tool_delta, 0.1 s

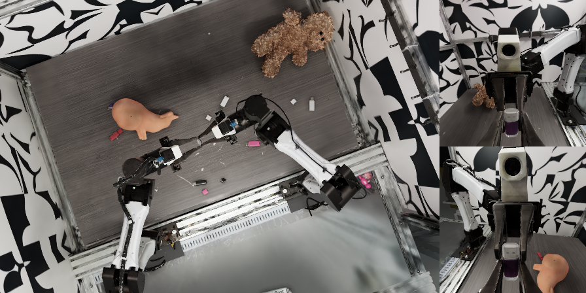R -53 1057 72, -89 3 -46, -46 -7 89, 16. L -71 1040 62, 92 -2 40, 40 8 -91, 20. Camera 1389, 0 100 5, 100 0 0

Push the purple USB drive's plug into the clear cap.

R468505502498495512493 L523506499496503506509
